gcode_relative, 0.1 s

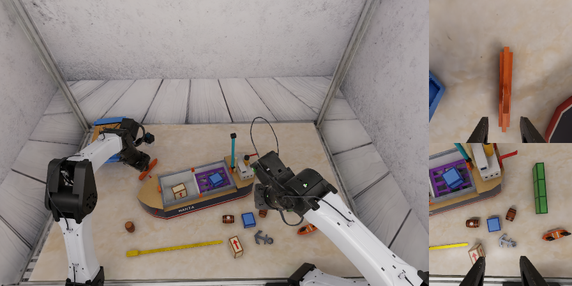R 211 -207 229, 46 2 -89, -2 -100 -3, 41. L 453 237 62, 23 -11 -97, -48 -88 -1, 33. Camera -136 -49 865, 66 -1 -75, -2 -100 -1

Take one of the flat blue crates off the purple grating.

T1 G91 G1 X-1.3 Y8.7 Z1.3 A-0.1 B0.5 C1.1 S42.2
T2 G91 G1 X-4.5 Y3.7 Z4.6 A0.0 B-0.5 C1.1 S33.9
